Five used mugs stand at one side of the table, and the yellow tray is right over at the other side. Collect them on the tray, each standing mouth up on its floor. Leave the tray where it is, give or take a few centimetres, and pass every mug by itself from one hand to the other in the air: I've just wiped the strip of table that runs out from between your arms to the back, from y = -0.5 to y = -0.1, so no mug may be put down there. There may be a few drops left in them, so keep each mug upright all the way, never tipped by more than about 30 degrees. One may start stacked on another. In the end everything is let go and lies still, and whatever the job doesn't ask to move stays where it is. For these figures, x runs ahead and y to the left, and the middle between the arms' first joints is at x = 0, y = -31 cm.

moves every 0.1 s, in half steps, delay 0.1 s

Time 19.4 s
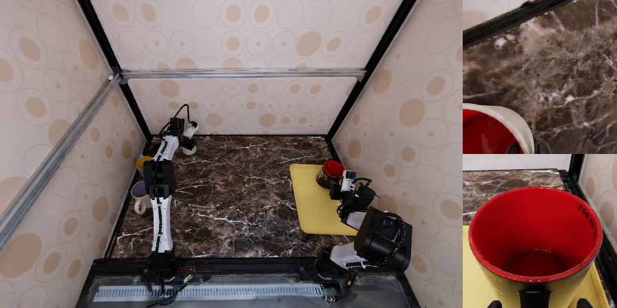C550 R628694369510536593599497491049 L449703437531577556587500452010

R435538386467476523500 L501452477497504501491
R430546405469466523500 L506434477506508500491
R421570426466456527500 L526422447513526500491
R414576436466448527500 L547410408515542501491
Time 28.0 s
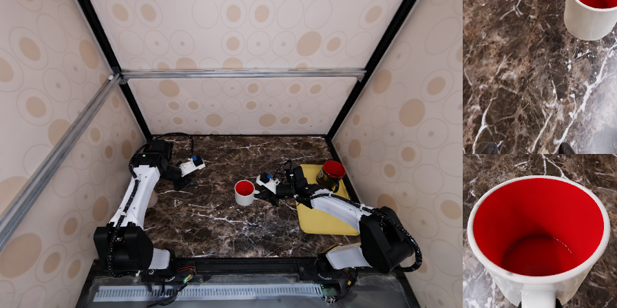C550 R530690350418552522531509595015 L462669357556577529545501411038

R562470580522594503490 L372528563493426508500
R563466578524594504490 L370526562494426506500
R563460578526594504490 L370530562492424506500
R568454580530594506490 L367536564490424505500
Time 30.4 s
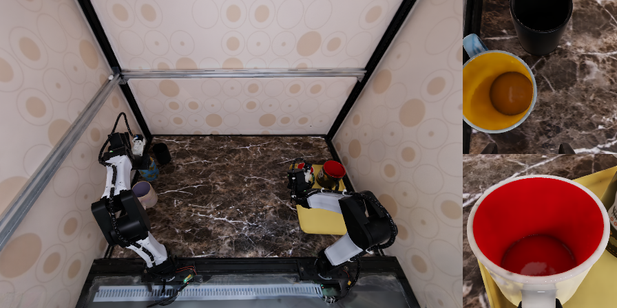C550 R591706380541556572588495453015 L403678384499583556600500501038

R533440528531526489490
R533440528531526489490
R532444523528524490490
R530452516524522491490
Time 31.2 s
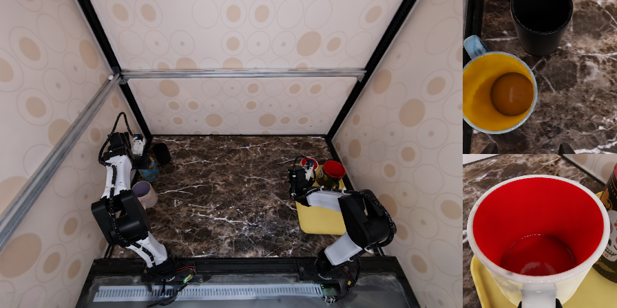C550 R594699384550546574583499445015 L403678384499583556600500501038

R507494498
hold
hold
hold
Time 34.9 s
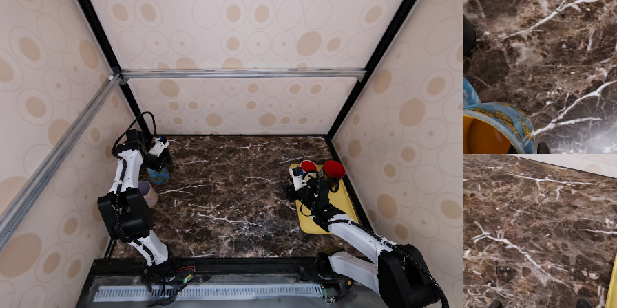C550 R562689365456545578587499549049 L430677379526587542589496454010

R421484434494404504500 L644436415518582496491
R423482432494404504500 L642448416517582493491
R427490427490406505500 L642460416518580491491
R433492423488406504500 L641466418520580492491
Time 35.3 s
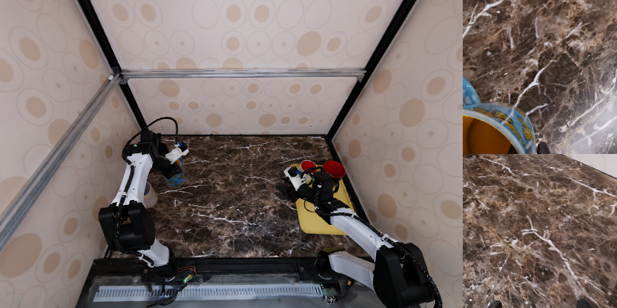C550 R554684362432545558563497577049 L451674367540587530565496424010

R437492418487408506500 L642472414518578489491
R440490413486408510500 L642474414519578487491
R444486410484410511500 L642476416518576485491
R449482407481410513500 L640478416516576484491
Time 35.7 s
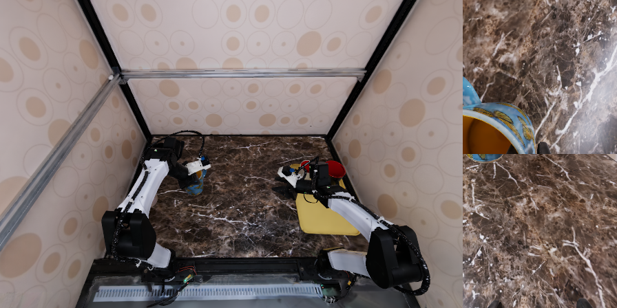C550 R547682359417548529531495595049 L473677354549586512531496405010

R450474408480412515500 L640478416514576484491
R453466406478416516500 L640480416512576483491
R453464413476424515500 L629484421508570482491
R456462422475434517500 L619490426502564482491
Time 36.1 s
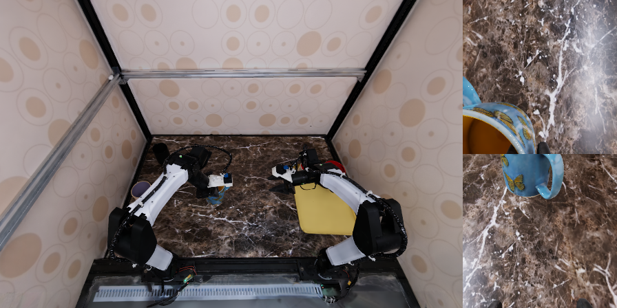C550 R540679356414551498493493600049 L494679340550586494492498400010

R464468444475454517500 L592488446499548483491
R468472462475470517500 L571480463501534484491
R479476461473482516500 L548464482504520482491
R485476461473490516500 L533454496504512480491
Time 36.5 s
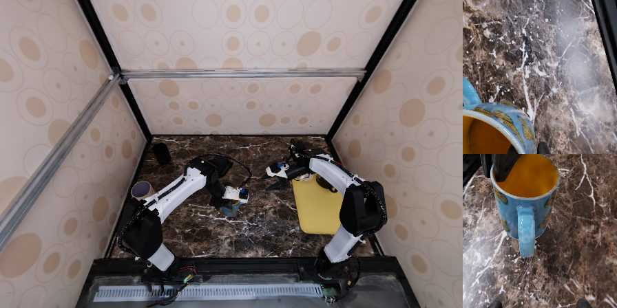C550 R536678357416552483475491596049 L504684332547586482473494404010

R491478457471494518500 L525454502504508480491
R490478459469496517500 L521456501504508480491
R490478459471496518500 L520458498504508482491
R490478461469496517500 L520458498502508482491
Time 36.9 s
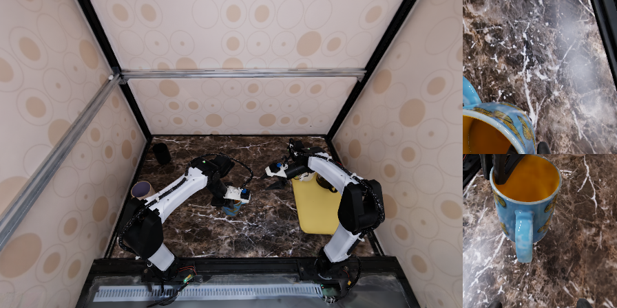C550 R536677356416552482474491596049 L505683333548586482472496404010

R491480463472496516500 L518462497502506482491
R494482468475498513500 L515472494501504485491
R494482475480498510500 L507484492499502491491
R496484482485500508500 L502490494
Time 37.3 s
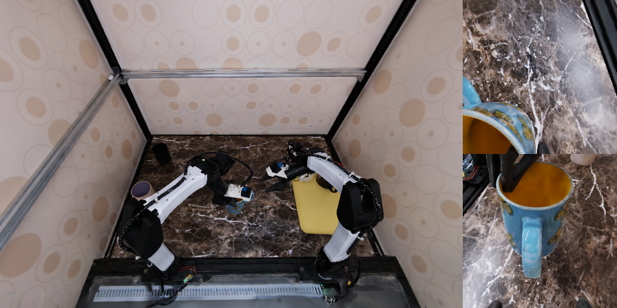C550 R535676353414546477473498596049 L507679333553583482469498405010

R497490489490500505500 L499492496
R499496496 L499492497
L499494497
L498496499
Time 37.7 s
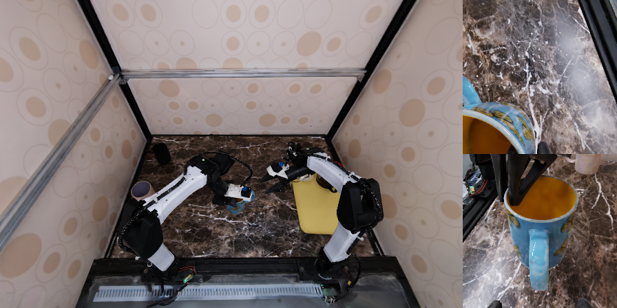C550 R535674351413542475473502596049 L507679333554582482469499405010

hold
hold
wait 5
R478514516507508498500
R456526530511516497500
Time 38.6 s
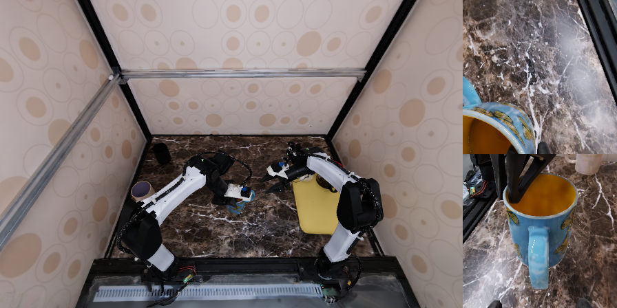C550 R534675352413542475473501596049 L507678333554582482469499405010

R434538516509516497500
R423534502509514497500
R426524494511510497500
R433520493511508499500
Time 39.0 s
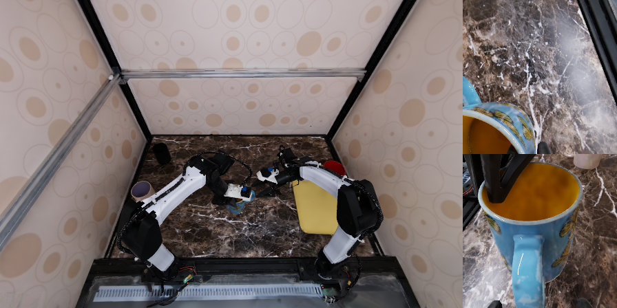C550 R523684348413544476475504597049 L507678333554582482469499405010

R451514494509506499500
R465510492507504498500
R484502499507504498500
R496500499508504496500
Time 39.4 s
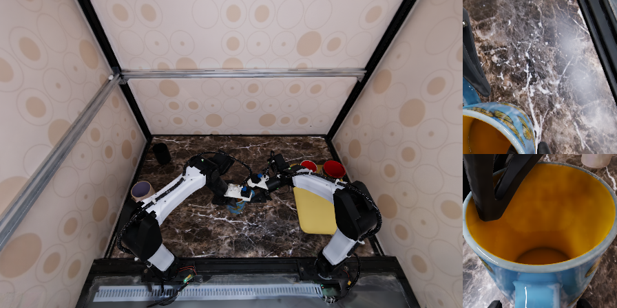C550 R516687345414544475474505596049 L507678333554582482469499405010

R502500501508504496500
R501498503507504498500
R501496503507504498500
R501496503509504499500
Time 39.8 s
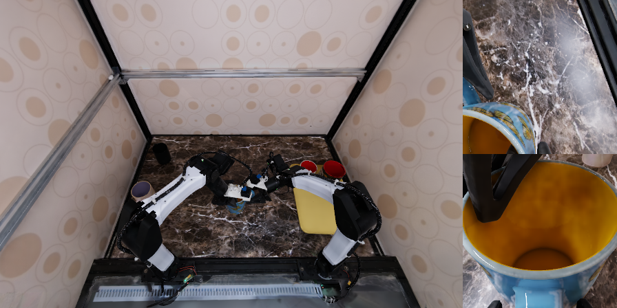C550 R516687345414544475474505597049 L507678332554582482469499405010

R501496503509502499460
R501494503509502499460
R500492500506502500469
R499486502506502502485 L506496502
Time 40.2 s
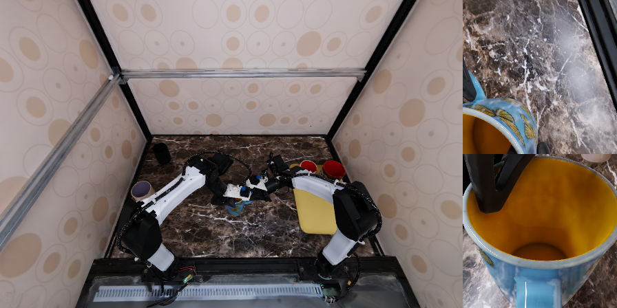C550 R517688345415546476476505597016 L506679333553583481471497404009

R497488501506500502485 L506496502
R496490501503498503485 L506496502
R496490501 L504496501503502499530
R496490501 L504496501503502499530
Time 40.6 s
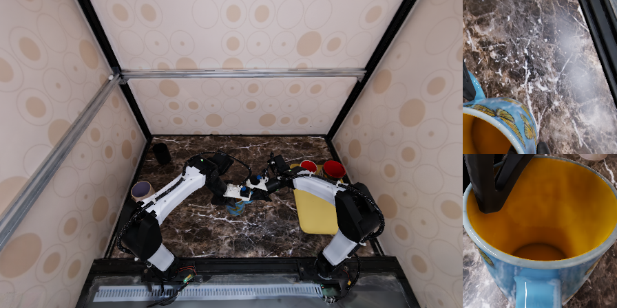C550 R517688345415548478477504597016 L506679333554582482470499405015

R496490501 L499498496497502501522
R496488501502498507490 L486504485491500508500
R497486501500498506490 L479482480488498511500
R497488501500498506490 L473460479485498514500
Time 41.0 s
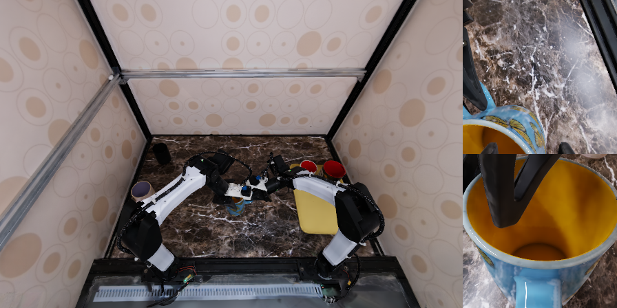C550 R517689345415548478477503597016 L508677333556581483469501405037

R494486504502500507490 L458442507491482510500
R494486506502500507490 L442440536493468508500
R517482506500512506490 L412478568493446508500
R544480502498524506490 L396500590494432506500
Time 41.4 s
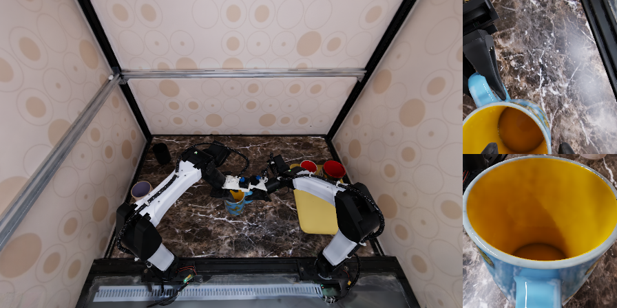C550 R517688346415548479477502597016 L503666340559580491479505402037

R592476484495542503490 L385522593492424506500
R630474478493556502490 L381536593491422508500
R647478475494562500490 L379540593489422509500
R649486476494562498490 L376540594489422509500
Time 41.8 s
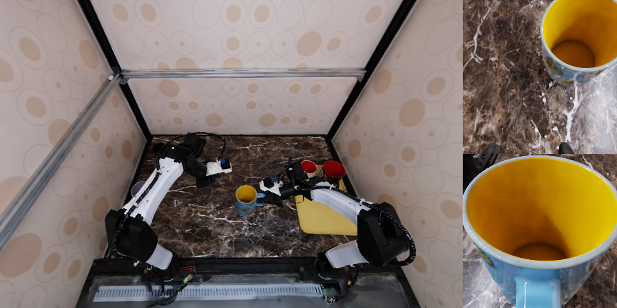C550 R535683341411545499501503600016 L486666355560579513516504401037

R645498483494562498490 L374540595491420510500
R644508486494560498490 L374546593489418509500
R644516504496560499490 L372550594487416508500
R646516519500560500490 L369554596485416506500
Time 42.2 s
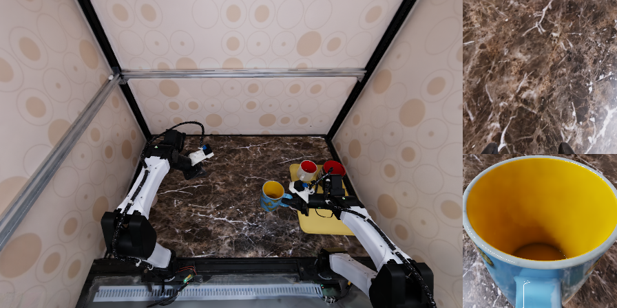C550 R561680341418545535539500592016 L469667370552578535551504414037

R649520539504562501490 L367558597484414505500
R651522552508562503490 L365560596484414505500
R651526565509560503490 L363554596485412506500
R652528576511560504490 L360544597490412505500
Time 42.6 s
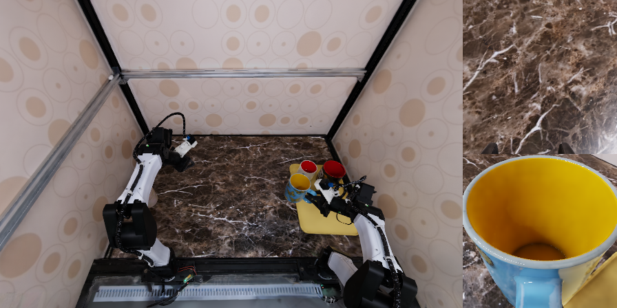C550 R588683349439546565572497570016 L452673384537580547579499439037

R632532573509554505490 L358536598492410506500
R615534567507548504490 L357536594492410506500
R582534550501534504490 L359538590492412506500
R562536535497526503490 L358542586490412505500
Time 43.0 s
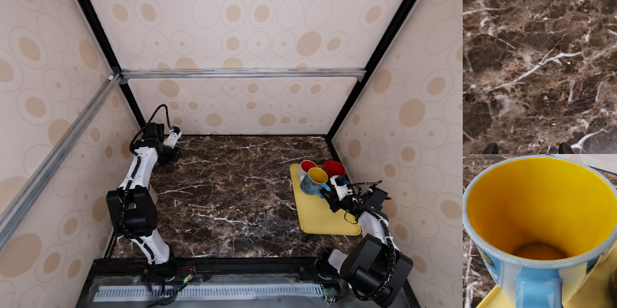C550 R604688358454542578586500551016 L435676398518581556596497473037

R539528517496518501490 L369542577489420507500
R521522507496510499490 L379540567491428508500
R514518503496508499490 L405534551491448508500
R514516503496506499490 L425530536494462506500
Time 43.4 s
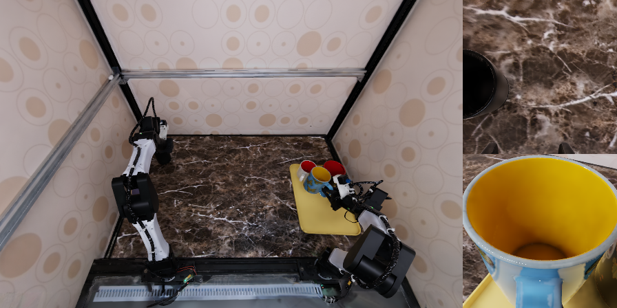C550 R607690359456542579588501548016 L421679411502581558600497502037

R514516503496506499490 L444526517494474506500
R514516503496506499490 L456528500492480506500
R514516503496506499490 L461526496491484508500
R514516503496506499490 L463526496491484508500
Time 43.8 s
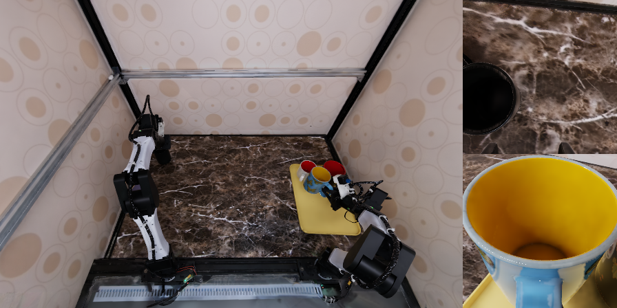C550 R607690359456543579588502548016 L419679414499581559600496506037

R512514502499506497490 L463526496491484508500
R510510501 L464528494491484508500
R506504502 L468526494492486506500
R505500504 L477520494492490504500
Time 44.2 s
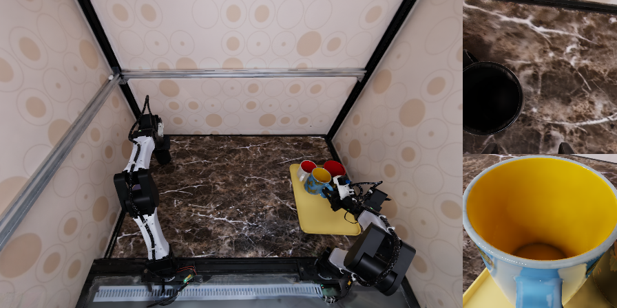C550 R608692359458544580589502546016 L416681414496582557599498510037

L489510494495494503500
L497504497
hold
L504496499
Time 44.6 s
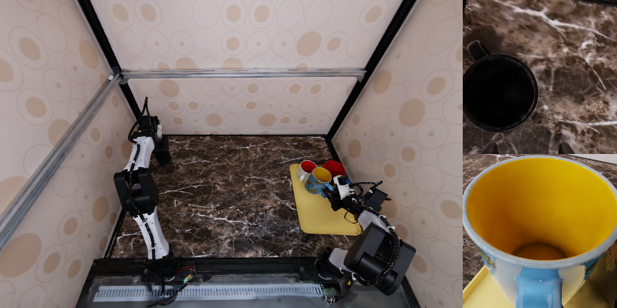C550 R608692359459544580589501545016 L414683413493583555599500514037

L504496501
L504496501
L504496501
L504498501
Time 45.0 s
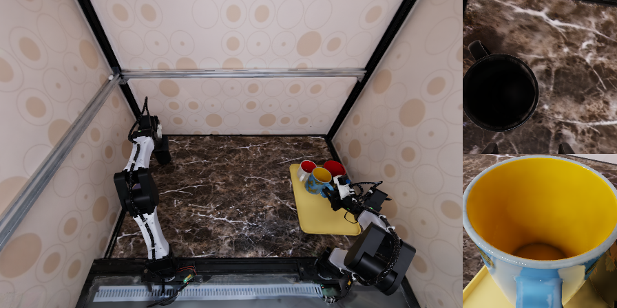C550 R608692359459544580589501545016 L414683413493583555599500514037

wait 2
R503512503506496494490 L498514520504502501500
R508526509513492485490 L494528538508502503500
R507550504513490487490 L490556556506500502500
R504562501509490490490 L489576564
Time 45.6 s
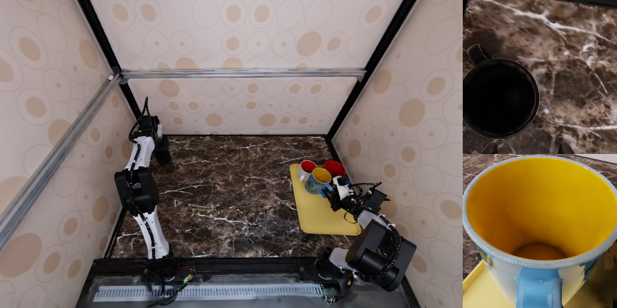C550 R609697360459544580589499546016 L413686416492583556599500514037

R499552497506492496490 L490578562
R492536497504494499490 L492570556504500501500
R492514499506494500490 L496548545504500501500
R488514492499496504490 L498530537
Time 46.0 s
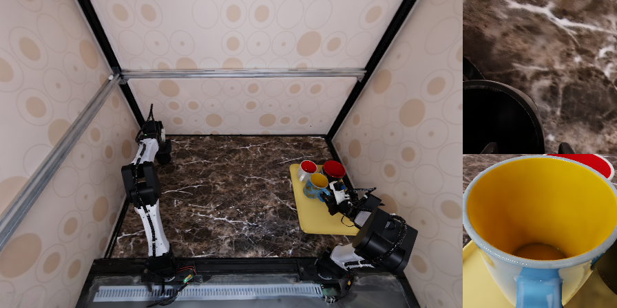C550 R610704360459543580588497547016 L412700424493584554599500514037

R489514490496496505490 L501512523
R487512489496498505490 L504506514504502501500
R487512489494498504535 L505504510
R487512489494498504535 L505504510
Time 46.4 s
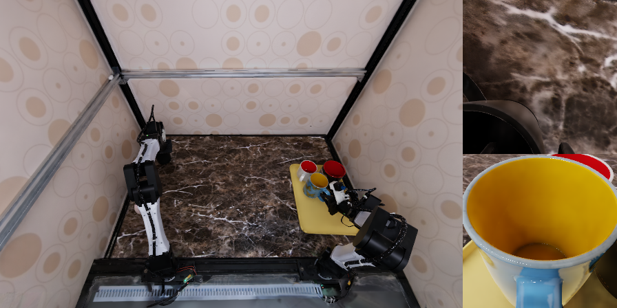C550 R610704360458542580588496548023 L411701425493583555599500514037

R482518484491496508527 L505504510
R478524478486494510500 L503506509
R476518458484492511500 L504504508502502501462
R475510441480490515500 L504502506500502500463
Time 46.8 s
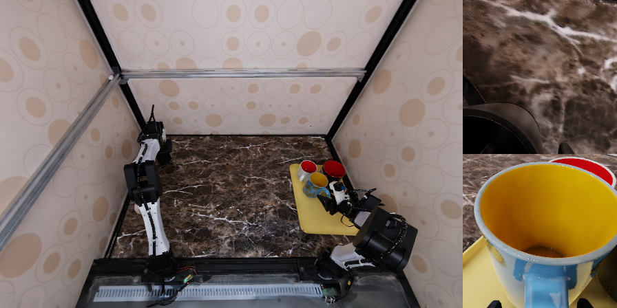C550 R609704359456542579587497550050 L411702427493583556599500513017

R487490432485492514500 L504506495496500499484
R492470430490492511500 L504512489492500497489
R495458433492492510500 L505492485492500497488
R490456434492490510500 L506474483490500499488
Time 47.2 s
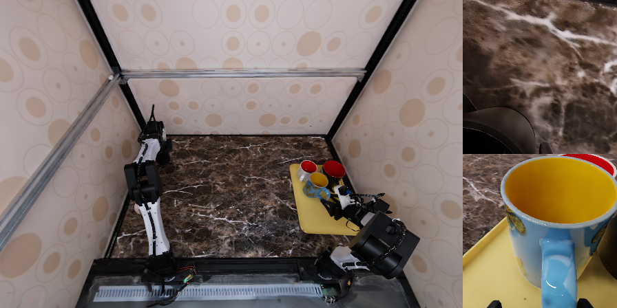C550 R612699352455542579587498550050 L411702427492583555599500514013

R476456444492486510500 L516454489494504498490
R465456453492484512500 L525432502504510501490
R449458458491480514500 L554418489514532503490
R443460462491478516500 L581410472520552502490
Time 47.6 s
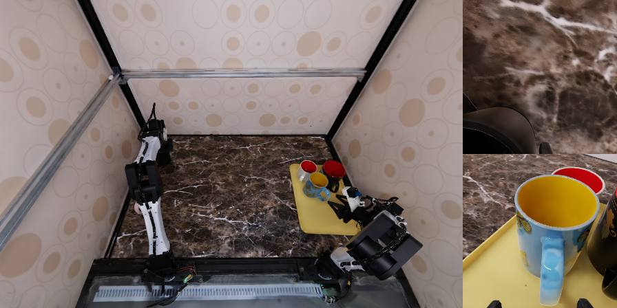C550 R613692347452542577584495555050 L415701425495586551599500510013

R425448460492470518500 L604410433520568502490
R408434459494462519500 L616400412521576501490
R396430464494454519500 L619400402523580499490
R388430469493450521500 L616404404525580500490
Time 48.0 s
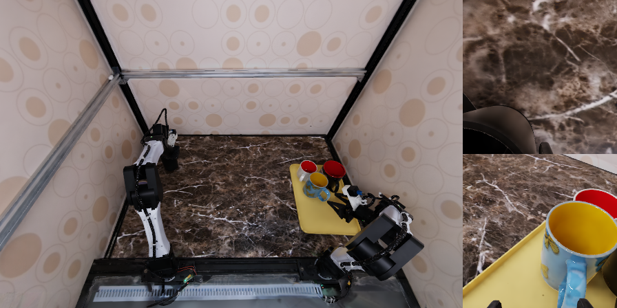C550 R606683345441541570574493567050 L431699410513588546598497478012

R385442477491450520500 L611414400523578499490
R387452484489452520500 L612426398520578498490
R386466489487452521500 L612434392518578496490
R388474495485454518500 L614440386515578494490
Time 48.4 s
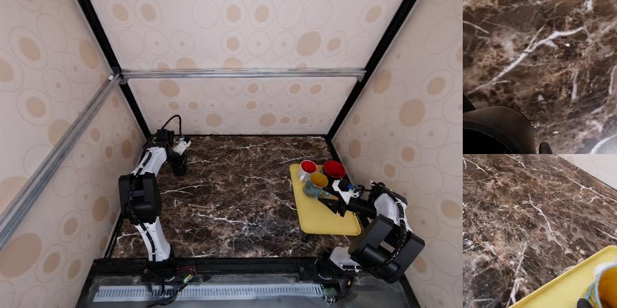C550 R590675346423537551552490585050 L447694394530586541583497445012

R388484501485454518500 L614444380513578492490
R389490505486454516500 L614444380511576491490
R387500509485452514500 L612448377511576491490
R387506509485452512500 L611450375509576490490
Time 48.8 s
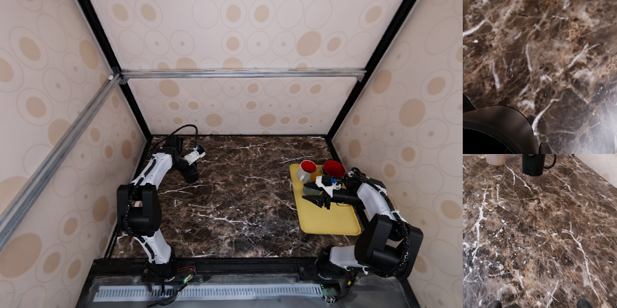C550 R571674347410533527525491596050 L464690378543586528558497419012

R386512507484452510500 L609454374508574488490
R387514505484450510500 L607456373506574487490
R391516504480452508500 L605460373504572487490
R396516501479452506500 L606460371503572486490
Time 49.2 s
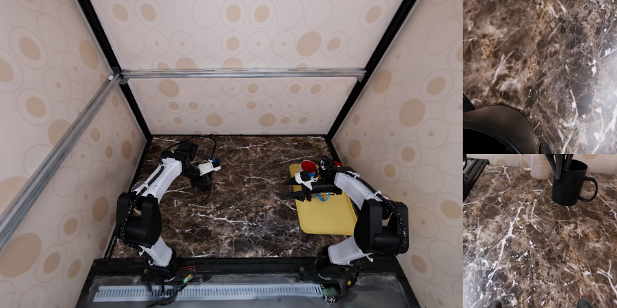C550 R551676350405530498496493600050 L481688361550586511525498403012

R413516496482458504500 L604460370503572486490
R425512492480464502500 L602460370500570487490
R449510487481474500500 L592460381500564487490
R463508486480482498500 L582458392499556485490
